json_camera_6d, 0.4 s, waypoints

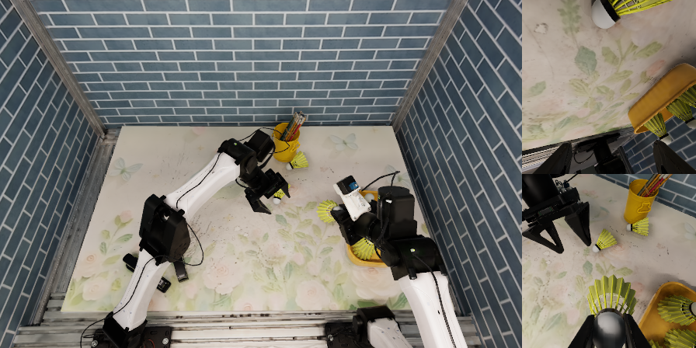R 195 94 769, -39 -19 90, 84 -48 27, 25. L 48 83 913, 54 60 59, 76 -65 -4, 70. Camera 926, 1 -57 -82
{"right": {"position": [0.195, 0.094, 0.769], "rotation": [-0.379, -0.858, -0.347, 0.837, -0.478, 0.265], "gripper": 0.025}, "left": {"position": [0.048, 0.083, 0.913], "rotation": [-0.356, -0.468, 0.809, 0.761, -0.648, -0.039], "gripper": 0.070}}

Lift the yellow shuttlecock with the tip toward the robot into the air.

{"right": {"position": [0.260, 0.087, 0.785], "rotation": [-0.220, -0.973, -0.073, 0.950, -0.230, 0.212], "gripper": 0.018}, "left": {"position": [0.042, 0.054, 0.963], "rotation": [-0.179, -0.778, 0.603, 0.857, -0.424, -0.293], "gripper": 0.070}}
